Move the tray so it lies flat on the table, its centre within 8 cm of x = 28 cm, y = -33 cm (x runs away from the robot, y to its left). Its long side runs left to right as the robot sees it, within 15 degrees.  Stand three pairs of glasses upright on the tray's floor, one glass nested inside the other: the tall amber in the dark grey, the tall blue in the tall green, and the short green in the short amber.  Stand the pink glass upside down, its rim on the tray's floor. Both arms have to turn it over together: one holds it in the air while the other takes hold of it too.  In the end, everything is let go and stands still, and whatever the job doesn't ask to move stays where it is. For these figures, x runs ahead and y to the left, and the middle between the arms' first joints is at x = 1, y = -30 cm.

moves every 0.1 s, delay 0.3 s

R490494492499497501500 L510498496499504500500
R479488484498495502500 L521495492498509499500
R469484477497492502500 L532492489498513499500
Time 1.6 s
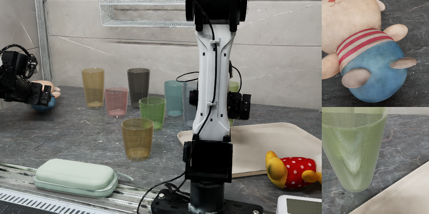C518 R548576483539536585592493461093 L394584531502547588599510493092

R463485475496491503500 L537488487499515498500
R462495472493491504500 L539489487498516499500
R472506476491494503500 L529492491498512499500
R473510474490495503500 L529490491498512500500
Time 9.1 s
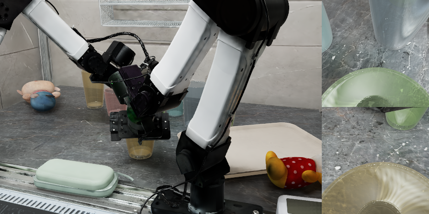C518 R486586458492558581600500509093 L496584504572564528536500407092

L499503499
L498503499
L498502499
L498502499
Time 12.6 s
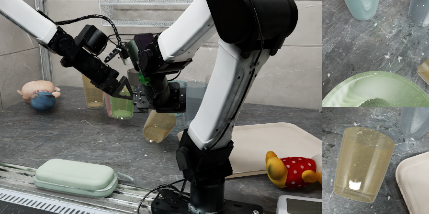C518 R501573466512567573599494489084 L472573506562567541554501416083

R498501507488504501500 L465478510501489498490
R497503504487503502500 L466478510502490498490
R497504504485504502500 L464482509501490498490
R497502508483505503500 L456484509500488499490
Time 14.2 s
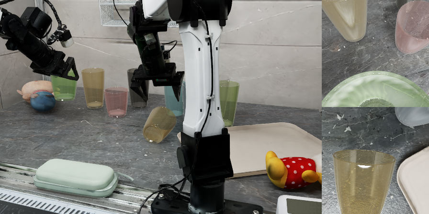C518 R501570482518593533596491473091 L424562516538568563585501448083

R495504500485503508500 L466490504502494500490
R495505496486502508500 L474491503502496500490
R494506494487502508500 L479493502501497500490
R494505497488502508500 L479494502501497499490
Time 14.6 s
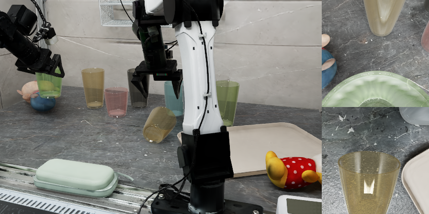C518 R501569486514597522595494470091 L412560518531568567591500458083

R495505497490502507500 L482493501502497499490
R495505496491501506500 L486492501
R495505495492501506500 L490492501502499499490
R495505497492500505500 L491492501
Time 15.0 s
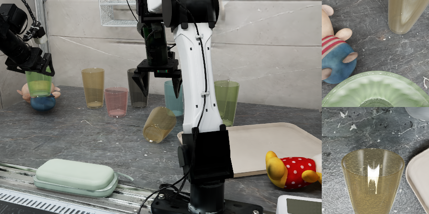C518 R501569488509599514595496468091 L404560519526569568593500464083

R495505497493500505500 L492492501502500499490
R495505497493500505500 L491491501503500500490
R495505497493500505500 L491491502503499500490
R496505497494500504500 L494490501503500499490
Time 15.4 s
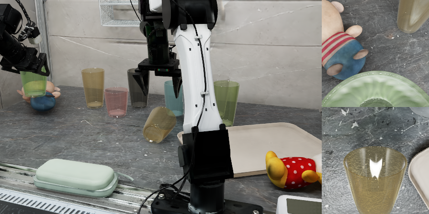C518 R500569488505599511594498467091 L400560520524569568594500467083

R496505496494500503500 L497491501
R496505495495500503500 L499491500503501499490
R496505495495500503500 L500491500503502499490
R496505495495500503500 L500491500503501499490
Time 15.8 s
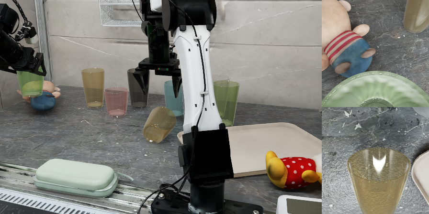C518 R500569489503600509594500466091 L398560520522569569595500469083

R497504496496500502500 L500491500503501499490
R498503498 L500493500
L500495501
L500498501
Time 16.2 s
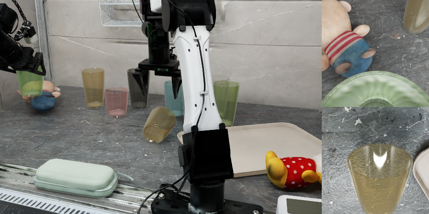C518 R499570489501600506594501466091 L398560520523568569595500469083

hold
hold
hold
hold
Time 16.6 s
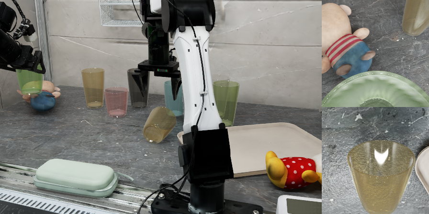C518 R499570488500600504594501466091 L398559520524567570595500468083

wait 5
R501509499
R501518498500499499500
R502531496
R502538498
R501539502
R501539506504500499500
R501536507504500499500
R501533507503500499500
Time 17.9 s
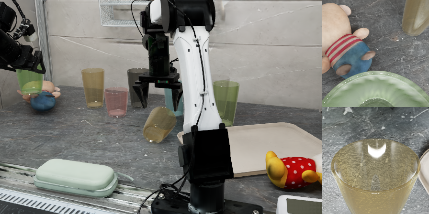C518 R500580486501600500594499466091 L398559520524567570595500468083

R501526507
R501521505
R502514502
R502509500
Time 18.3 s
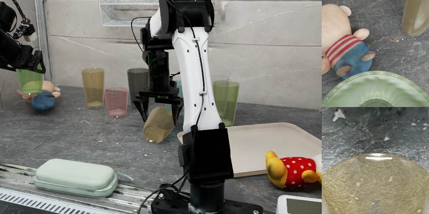C518 R499590487501600502594499466091 L398558520524567570595500468083

R503506499
R503505498
R503504497499499499460
R502502498500499499460
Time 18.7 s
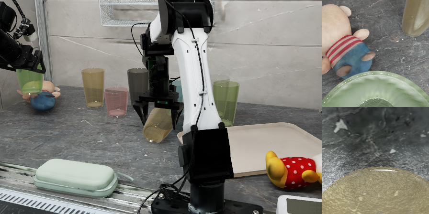C518 R499593488501600504594501465091 L398558520524567571595500468083

R501501499500499499460
R501501499500499499460
R501501499500499500460
hold
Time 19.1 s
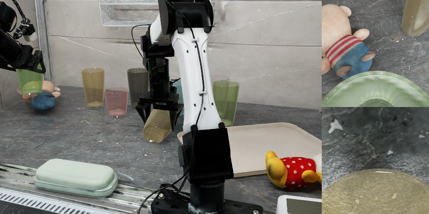C518 R500594488501600504594500465079 L398558520524567571595500468083

hold
R501487499
R501473498
R501464499504503496490
R500454502509506493490
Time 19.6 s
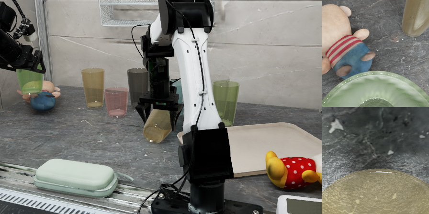C518 R500594488501600504594500466079 L398558520524567571595500468083

R501451503515509490490
R500449503519511488490
R504452500521512487490
R511458496522514485490
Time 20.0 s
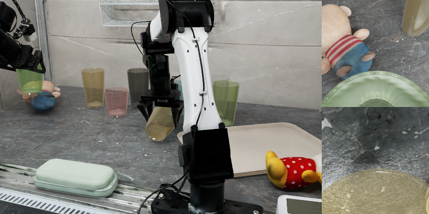C518 R502590487507600505593495464079 L398558520524567571595500468083

R521465494523515485490
R527468495524515485490
R532472497526514485490
R534473500527514485490
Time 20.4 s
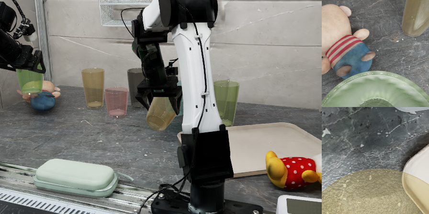C518 R504581484523596518589487456079 L398558520524567571595500468083

R536476502528513485490
R538476505529513485490
R541476507530512485490
R544476509531512485490
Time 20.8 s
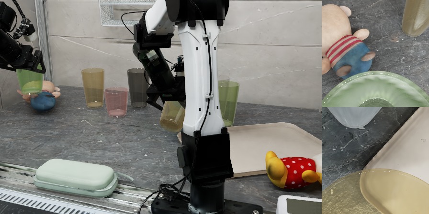C518 R515579479542586530580480444079 L398558520524567571595500468083

R547475512532511485490
R547474514532510485490
R531472517527507489490
R530470519527506489490
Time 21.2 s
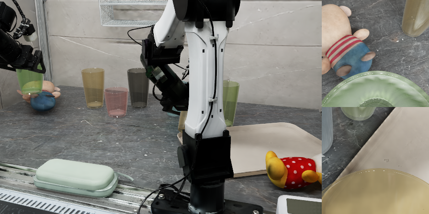C518 R528580475558571540571479433079 L398558520524567571595500468083

R534469520529506488490
R529472516525505490490
R534473516526506489490
R534472521528505488490
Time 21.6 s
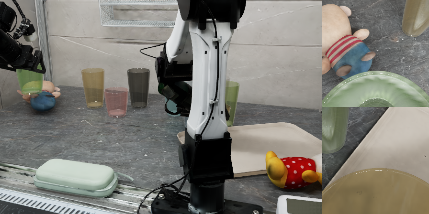C518 R540580474569556546564482426079 L398558520524567571595500468083

R529477519525504489490
R526484517524504489490
R519483520525502490490
R516484520525502491490
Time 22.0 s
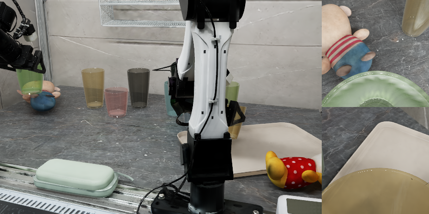C518 R551581474577541549559486420079 L398558520524567571595500468083

R514483517524502492490
R510484514519501494490
R505488511514500496490
R501491510511499498490
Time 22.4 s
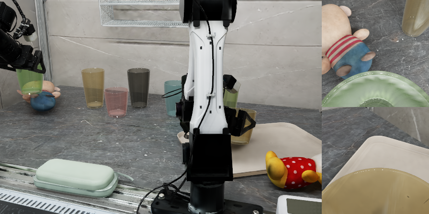C518 R558584476582527551554490417079 L398558520524567571595500468083

R500494509509499499490
R499496508508499500490
R499499507506499501490
R499502507505498501490
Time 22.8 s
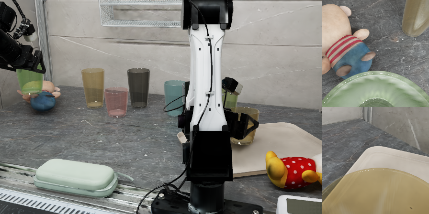C518 R560584477584519551553494415079 L398558520524567571595500468083

R499502507504498501490
R498502507503498501490
R498501507502498501490
R498501507
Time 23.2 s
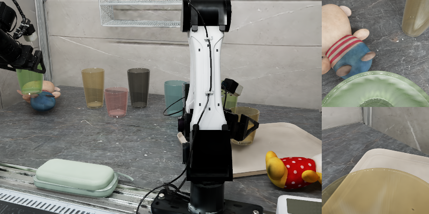C518 R561585477584516552553498415079 L398558520524567571595500468083

R498501507
R498501507
R498501507
R498501506
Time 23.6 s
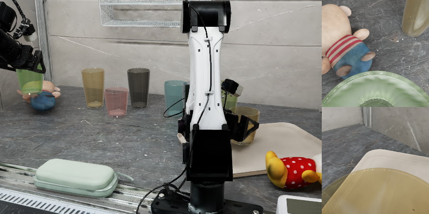C518 R561585477584515552552499415079 L398558520524567571595500468083

R498501505
R499501503
R499501502
hold
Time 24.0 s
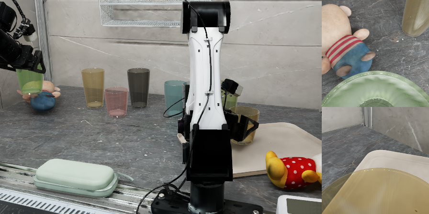C518 R561585478584515552552499415079 L398558520524567571595500468083

hold
R499501501500499500514
R499501501500499500513
R499501501500499500512
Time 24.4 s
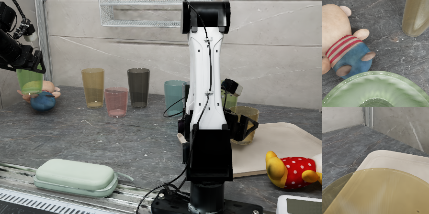C518 R560585479584515552553500415079 L398558520524567571595500468083

R501496499
R502493499503502500500
R502493499503502500500
R491492492
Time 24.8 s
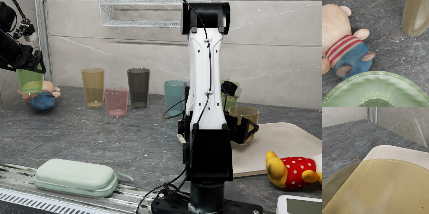C518 R560587479582517554555498417091 L398558520524567571595500468083

R479490485
R469489477501500501500
R463488475500497502500
R474491478
R483496482496495505500
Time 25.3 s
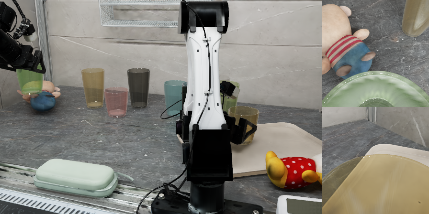C518 R556586477582517555556498417091 L398558520524567571595500468083

R488501485492491507500
R486502486490485509500
R482506490488481511500
R480513490485478510500
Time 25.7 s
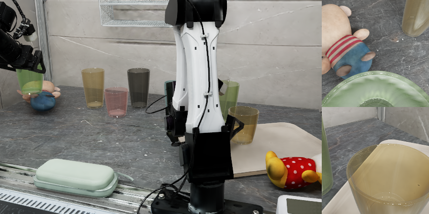C518 R547582472578520559561501420091 L398558520524567571595500468083

R480515490483477510500
R480517489481477509460
R479517489480477508460
R477519488479476507460
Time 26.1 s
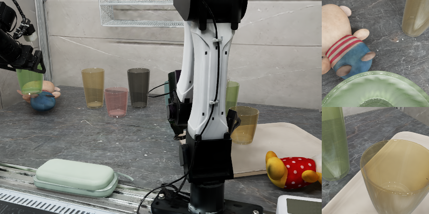C518 R543579469564530571573503432091 L398558520524567571595500468083

R477521486478475506480
R477519486479475505488
R476516487479475505500
R475512489480474505500
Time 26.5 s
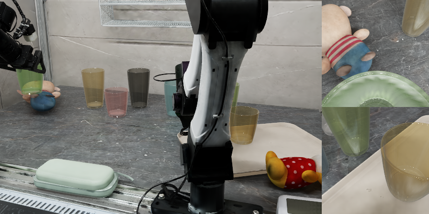C518 R538580467546545577585503448039 L398558520524567571595500468083

R475509491481474504500
R476508489482474503500
R475508488482474503500
R476507488482475502500
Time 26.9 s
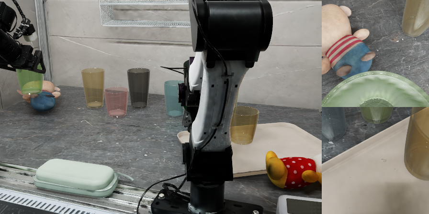C518 R533584463526561575594501467032 L398558520524567571595500468083

R476505488483475501500
R477505488484476500500
R480507487485478500500
R484506488487481500500
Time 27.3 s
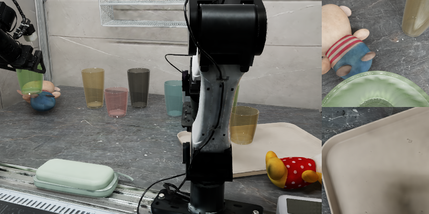C518 R528586461509574567599499487032 L398558520524567571595500468083

R489503492491487500500
R490502493493488500500
R490501494493488500500
R489501495492487499500
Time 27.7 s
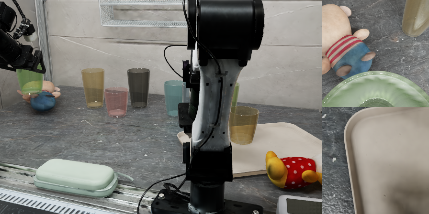C518 R523588458497582557600499506032 L398558520524567571595500468083

R489500495492487499500
R491499496495490499500
R493499496497493500500
R494499498498495501500
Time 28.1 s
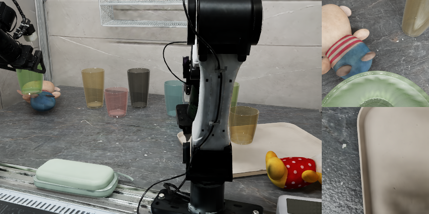C518 R521589456493586550599499515032 L398558520524567571595500468083

R494498499499496501500
R494497500500496501500
R495496501500497501500
R495496501500497501500
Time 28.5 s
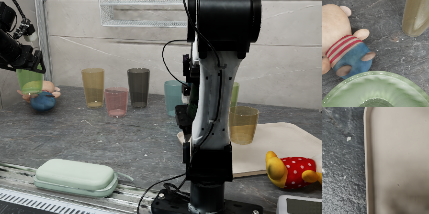C518 R520590455492588546598499519032 L398558520524567571595500468083

R497497501
R498499500
hold
hold
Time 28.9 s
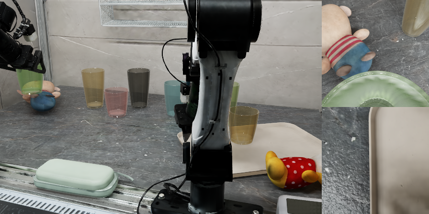C518 R519589455490588546598500521032 L398558520524567571595500468083

hold
hold
R499509499
R497518498
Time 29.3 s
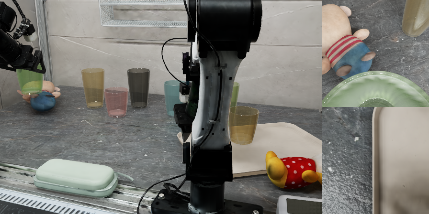C518 R519589455489588546597500523032 L398558520524567571595500468083

R498525498
R499530497
R501525500
R502520503503502500500
R502512504503502499500
R502507503503502499500
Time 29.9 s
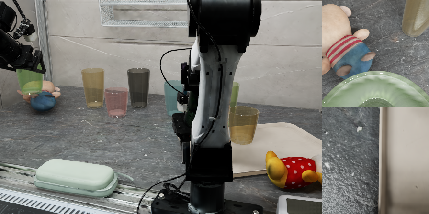C518 R518596454488589543597501524032 L398558520524567571595500468083

R502503502502502500500
R503504499
R503505497
R503505497
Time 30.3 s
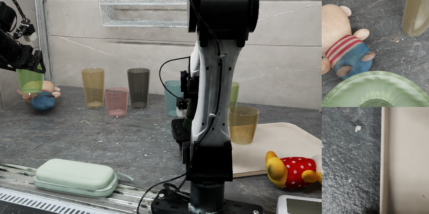C518 R517598455488589545597500525032 L398558520524567571595500468083

R503504497
R503501498
R503500498500502499468
R502499498499501499468
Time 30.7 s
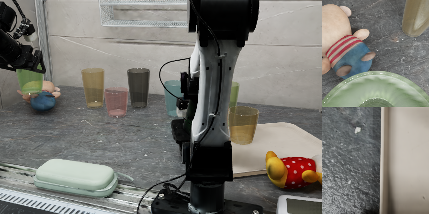C518 R517599455488588546597500524032 L398558520524567571595500468083

R502500497499501499486
R501500496499501500494
R501500496499501500494
R501500496499501500494
